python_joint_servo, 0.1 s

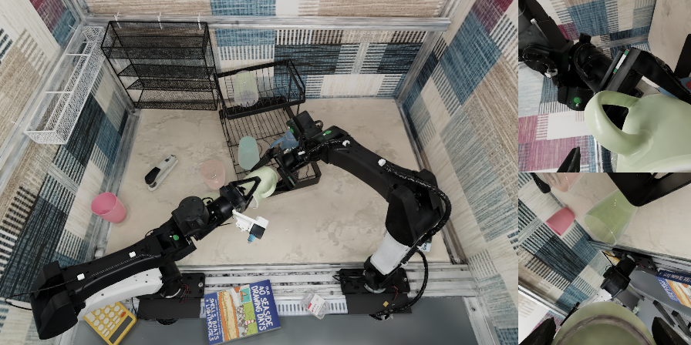R joints 34 97 80 -46 -53 75, 248 22 206, -23 82 -53, -56 -56 -61, 73. L joints -56 45 23 24 -6 100, 197 43 270, 63 -77 1, 13 10 -99, 35. Camera -156 28 920, 51 0 -86, -2 -100 -2
right.servo_j([0.599, 1.702, 1.402, -0.803, -0.925, 1.307])
right.gripper.move(0.073)
left.servo_j([-0.974, 0.791, 0.404, 0.412, -0.097, 1.753])
left.gripper.move(0.035)

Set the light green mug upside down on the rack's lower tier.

right.servo_j([0.596, 1.701, 1.406, -0.794, -0.942, 1.296])
right.gripper.move(0.032)
left.servo_j([-0.973, 0.799, 0.403, 0.373, -0.097, 1.743])
left.gripper.move(0.036)
